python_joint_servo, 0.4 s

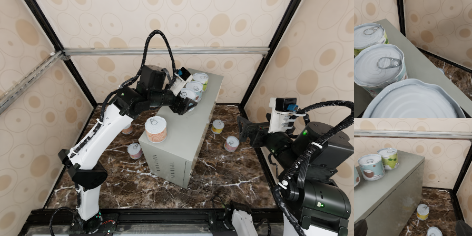R joints -18 46 84 -52 -22 -5, 227 -310 456, 97 10 -22, 10 -99 -1, 97. L joints -44 117 143 -52 14 6, 371 -112 412, 46 -78 -43, -86 -51 1, 73. Camera -57 -59 799, 64 -1 -77, -2 -100 0
right.servo_j([-0.310, 0.801, 1.472, -0.901, -0.377, -0.088])
right.gripper.move(0.097)
left.servo_j([-0.768, 2.044, 2.495, -0.900, 0.244, 0.108])
left.gripper.move(0.073)

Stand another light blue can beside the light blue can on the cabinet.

right.servo_j([-0.248, 0.796, 1.471, -0.901, -0.348, -0.083])
right.gripper.move(0.098)
left.servo_j([-0.763, 2.055, 2.496, -0.890, 0.241, 0.110])
left.gripper.move(0.059)
